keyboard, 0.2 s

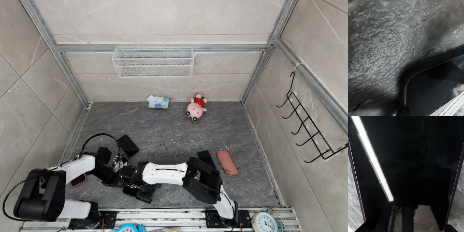R -115 862 228, 2 100 -1, 30 1 95, 65. L -257 869 262, 52 83 -19, 80 -55 -23, 1. Camera 888, 0 77 64, 100 0 0

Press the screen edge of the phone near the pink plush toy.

R> z16 L> r6 z11
